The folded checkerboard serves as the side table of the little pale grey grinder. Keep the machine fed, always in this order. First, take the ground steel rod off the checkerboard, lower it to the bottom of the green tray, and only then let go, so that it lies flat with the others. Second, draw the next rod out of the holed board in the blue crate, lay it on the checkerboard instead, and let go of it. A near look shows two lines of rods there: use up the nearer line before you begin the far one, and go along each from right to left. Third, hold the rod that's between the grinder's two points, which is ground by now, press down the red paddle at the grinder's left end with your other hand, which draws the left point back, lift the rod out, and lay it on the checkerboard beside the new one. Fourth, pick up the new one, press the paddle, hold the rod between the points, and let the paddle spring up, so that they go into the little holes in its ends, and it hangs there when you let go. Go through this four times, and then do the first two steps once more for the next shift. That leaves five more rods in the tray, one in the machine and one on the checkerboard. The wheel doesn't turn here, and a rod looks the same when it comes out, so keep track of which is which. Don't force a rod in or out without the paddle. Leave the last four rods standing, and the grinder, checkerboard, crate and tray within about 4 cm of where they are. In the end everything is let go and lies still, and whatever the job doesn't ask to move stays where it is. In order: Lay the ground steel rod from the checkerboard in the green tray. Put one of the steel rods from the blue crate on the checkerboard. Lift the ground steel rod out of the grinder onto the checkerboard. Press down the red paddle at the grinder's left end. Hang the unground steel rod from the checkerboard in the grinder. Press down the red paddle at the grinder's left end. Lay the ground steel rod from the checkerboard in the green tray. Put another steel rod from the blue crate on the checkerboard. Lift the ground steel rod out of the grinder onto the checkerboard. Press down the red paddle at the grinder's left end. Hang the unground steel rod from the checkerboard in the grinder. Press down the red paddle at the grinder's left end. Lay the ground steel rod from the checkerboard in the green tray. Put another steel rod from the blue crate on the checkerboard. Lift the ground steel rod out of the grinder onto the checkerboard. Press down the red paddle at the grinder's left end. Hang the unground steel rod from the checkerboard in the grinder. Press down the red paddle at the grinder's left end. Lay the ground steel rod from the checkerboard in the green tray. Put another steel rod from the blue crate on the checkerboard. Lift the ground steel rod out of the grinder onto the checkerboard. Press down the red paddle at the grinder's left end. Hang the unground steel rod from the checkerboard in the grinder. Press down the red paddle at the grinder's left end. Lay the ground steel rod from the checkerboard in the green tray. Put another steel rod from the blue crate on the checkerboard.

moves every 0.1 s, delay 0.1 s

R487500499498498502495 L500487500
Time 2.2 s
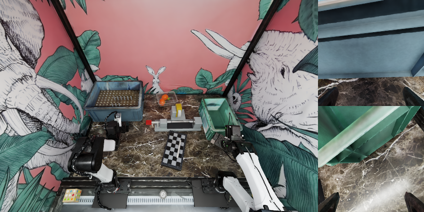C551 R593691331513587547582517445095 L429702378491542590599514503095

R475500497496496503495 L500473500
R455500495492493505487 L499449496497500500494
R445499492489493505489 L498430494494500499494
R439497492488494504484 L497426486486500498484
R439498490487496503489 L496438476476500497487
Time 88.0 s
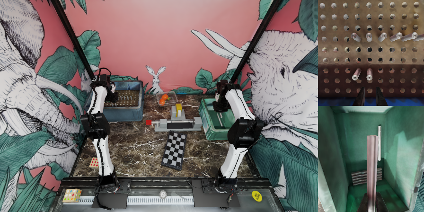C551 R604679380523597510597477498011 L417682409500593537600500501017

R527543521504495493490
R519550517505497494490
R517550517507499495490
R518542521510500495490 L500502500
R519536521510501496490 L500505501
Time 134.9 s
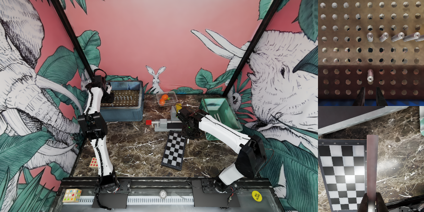C551 R547687341505599511596498473011 L410684409499592538600500501017

R554460538501485498490
R553467538500485498490
R553475539499485497490
R554483539499485497490
R555487541499485498490
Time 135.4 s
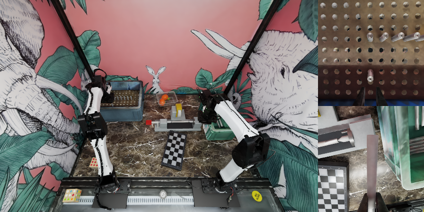C551 R571676359506599511598496481011 L410684409499592538600500501017

R556490542500485498490
R557491544501486498490
R556495543502486498490
R555498542502486497490
R546511535501487498490
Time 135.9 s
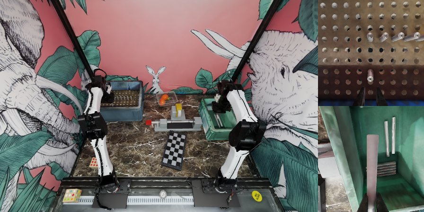C551 R597676377508599510599492491011 L410684409499592538600500501017

R537523529501489498490
R521539518501491499490
R510548514504493499490
R504552512505495499490
R504547515508497499490
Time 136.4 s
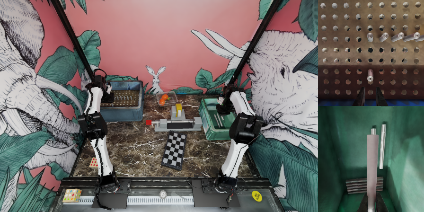C551 R609694381509600503600491501011 L410683409499592538600500501017

R506534521511499499490 L500502500
R507529522512500499490 L500504500
R506524520510500499490 L500508501499500500500
R504523517508500499490 L499511503499500500500
R502519515507499500490 L499513505498500500500
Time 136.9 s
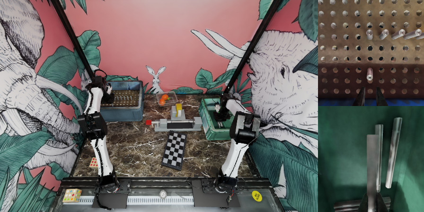C551 R611711382509599506600491502011 L410684408500593537600500501017

R501515513506499500490 L499518506
R501511512505500500490 L499523507497500499500
R501509511505500500490 L499527508496500499500
R500508509504500500490 L499532508495500499500
R500508508504500500490 L499534509495500499500
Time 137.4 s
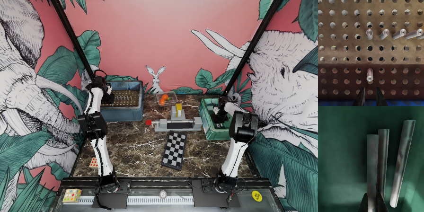C551 R611718383510599509600490502011 L410686408500593536600500501017

R500506508503500500490 L499530509496500499500
R500506506 L499525510
R499505504 L499520510
R499505503 L499516509
R499504502 L499514509
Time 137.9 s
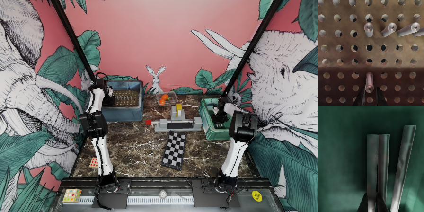C551 R611720384510599511599490502011 L410692408501595532600499502017

R499504502 L499513508
R499504501 L500514508
R499504501 L499514507
R499504501 L500513506
R498504500 L500508504
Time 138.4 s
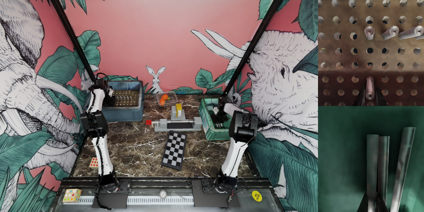C551 R611720385510599512599490502011 L409694409501595532600499502017

R498503499 L500502503
R498503499 L501498502
R499503500 L501498501
R499503500
R499503500
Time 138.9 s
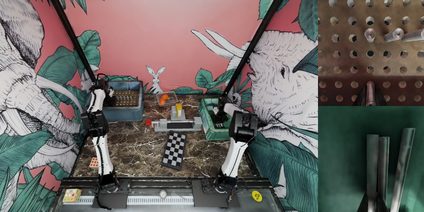C551 R611720385510599512599490502011 L409695410501595532600499502017

R498503500500500501514
R499503500500500501507
R499503500499500501505
R497504499
R498504499
R498504499
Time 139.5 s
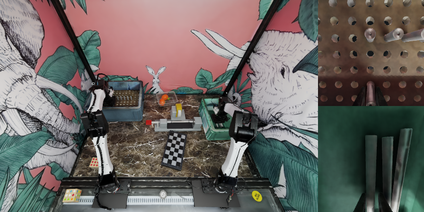C551 R612720385510599512599490501018 L409695410501595532600499502017

R498503499
R498503499 L500500499500500500495
R498503499 L499500499500500500495
R498494499 L499499499500500500495
R498485499 L500500499500500500495
R499465499 L501500499500500500495
R499445500 L500500499500500500495
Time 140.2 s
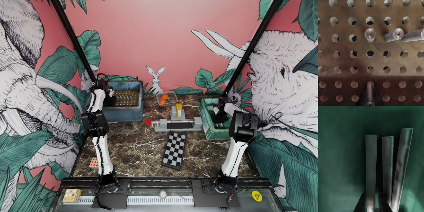C551 R612719385510599511599490501018 L409695410501595532600499502011

R498422502 L500500499500500500495
R496408501503500500500 L500500499500500500495
R494401496 L500493499501500500509
R492400491 L500486499503500501500
R487413487501498500500 L500471500506500501500
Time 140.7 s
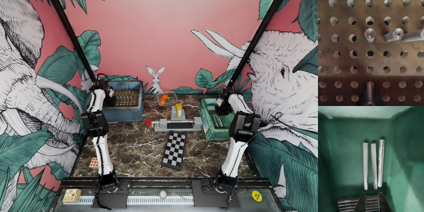C551 R612697389510599512599490501018 L409695410501595532600499502011

R483428483501496501500 L500456500509500502500
R470455480498487501500 L500438501515500503500
R460471480497479501500 L500423502519500504500
R446478483497469501504 L499414503523500505500
R437477485500462502500 L499412505524500505500
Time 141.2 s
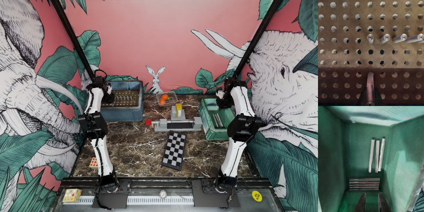C551 R605680387508599511599491514018 L409683409499591541600500502011

R432476485502459502505 L501415506524501505500
R432476485504457502500 L503416507525501506500
R432479487504457503500 L513418501523502507500
R434484489503457503500 L522418494522503507500
R435489489502457504506 L538423486518504507500
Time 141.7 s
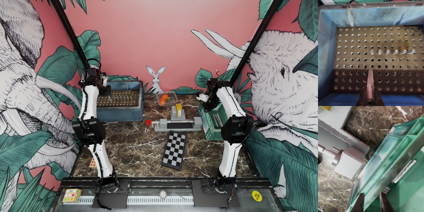C551 R579680383500600508579495561023 L411658409495580559600505501011

R435494489502457504506 L547432479513504507500
R435500489500457504506 L551450470508503506500
R435506490499457504500 L551465463504502505500
R439512492498458504500 L549477454503501504500
R444513492498460505500 L547484449503500504500
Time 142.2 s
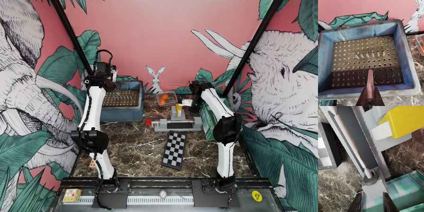C551 R553684380493600503536500593031 L434640399497573568599511492011

R457510493500467505500 L547490447504500504500
R468508495501474505500 L547492450507500504500
R482499497502483504500 L547498455511500502500
R490495498502490504500 L547503460514499500500
R495493497501495503500 L547508465517498498500
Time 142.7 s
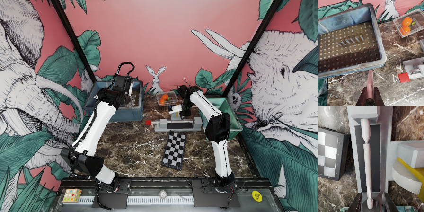C551 R540691379490599497503503600031 L458644374500575567597516482011

R495492497501497503500 L549508470520497496500
R496492496501498502500 L549509473521497494500
R496492496 L550508475522496492500
R497492496 L551507476522496490500
R497491497 L552507476522496488500
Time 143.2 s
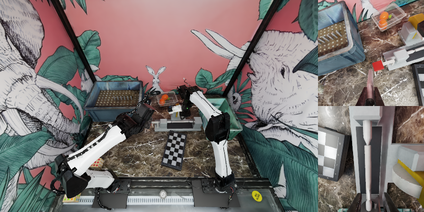C551 R539692379489599497500503600031 L481658355507566574594520474011

R498491497 L552508477521496485500
R499491498 L553509478520495483500
R500491498 L554513479519495482500
R501492499 L557518480517496482500
R501494499 L553523482516497482500
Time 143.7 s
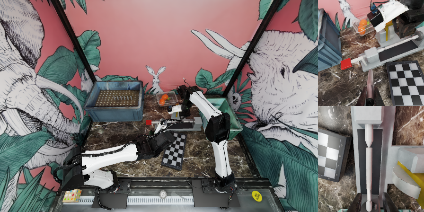C551 R539691378488599497499503600031 L504671340518553583594515469011

R501498499 L549523485515497481500
L536521492513496481500
L527518496511496483500
L515512501509495485500
L508508502508495488500
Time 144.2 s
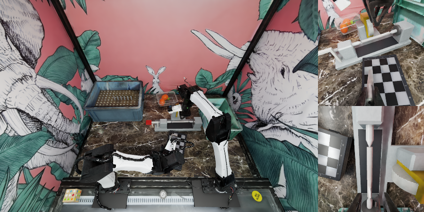C551 R539690378488599498499502600031 L519689331527542587594508467011

L503506498505495491500
L501507494502496493500
L499513490496496497500
L496520487492497500500
L494528485487498504500
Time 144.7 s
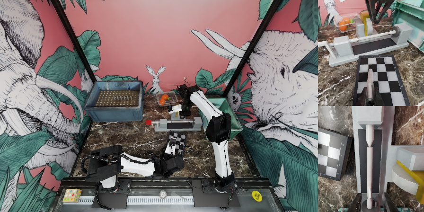C551 R539690378488599498499502600031 L520693329528538588595500470011

L494534484484499507500
L495537486482499508500
L495539487481500509500
L496536490483500509500
L496532492484500508500
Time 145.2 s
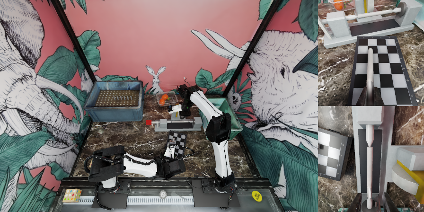C551 R539690378488599498499502600031 L519703324525554580596498471011

L498524494488500506500
L498518497490500505500
L499512499493500504500
L499509500496499504500
L499507501497499504500
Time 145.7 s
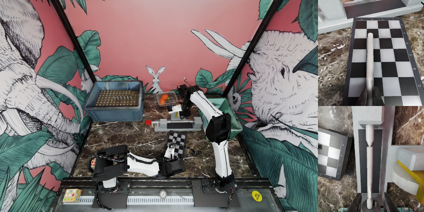C551 R539690378488599498499502600031 L518709322524565573595498470011

L499506501498500504500
L499505501498500503500
L499505501499500503500
L499504501499500503500
L499503501
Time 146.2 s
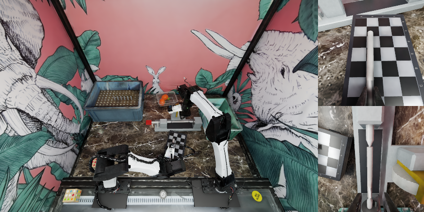C551 R539690378488599498499502600031 L518710322523566572596499471011

L498502500
L498502500
L498502500
L498502500
L498502500
L498502500
L498502500
L498502500
L499502500
L499502500
L499502500
L499502500
L499502500
hold
R500501500500500500508 L499501500500500501533
R500503500500500500508 L499501500500500501533
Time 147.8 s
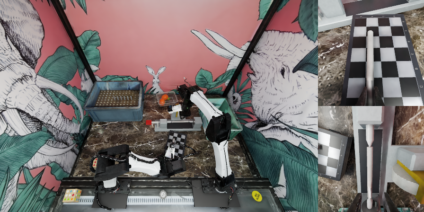C551 R539690378488599498499502600032 L518711322522566572596500471018

R500509501500500500505 L500489500500500499518
R500514501 L502482498
R499519502 L504468499
R499521504 L505454500
R498518506504500502500 L502446511498498499500
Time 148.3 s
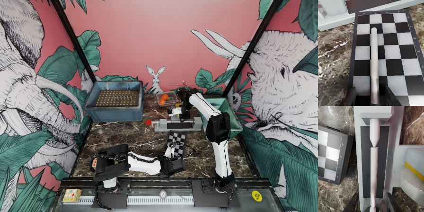C551 R539697376489599494499506600038 L517709322519569570595504471043

R497515508505500502500 L497443520497496500500
R497509508506500502500 L481450536491493505488
R497504509506500502500 L467458544485492509488
R497498508505500502500 L456463551480492510484
R497493507505500502500 L452465552477493509491
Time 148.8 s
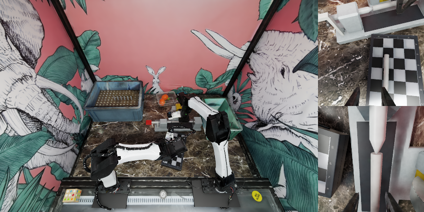C551 R539706376489599494499506600038 L512694336508578562598505481030

R498492505504500502500 L452473550474494506486
R499492504503500501500 L453482548472496505491
R499492503 L454492545472496501489
R499491503 L456495543473497497493
R499492503 L465501534477498495489
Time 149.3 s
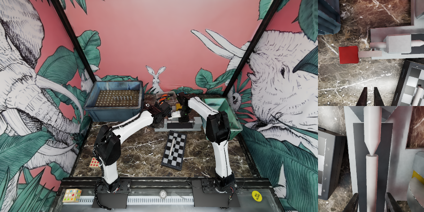C551 R539706377489599496499504600038 L491686363495594534600506498008

R499493502 L475504526482499494494
R499495502 L489508511489502495500
R499498502 L499509502494504496500
L505502499499504497500
L505498500501503498500
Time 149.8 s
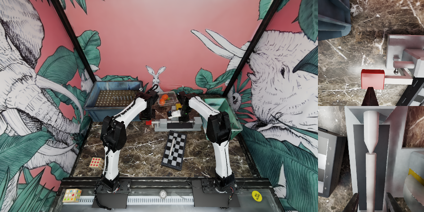C551 R539704378488599497499503600038 L481691372499599512600501504000

L505496501502503499500
L504496502503502499500
L504496502503502500500
L503496502503502500500
L502495502503501500500
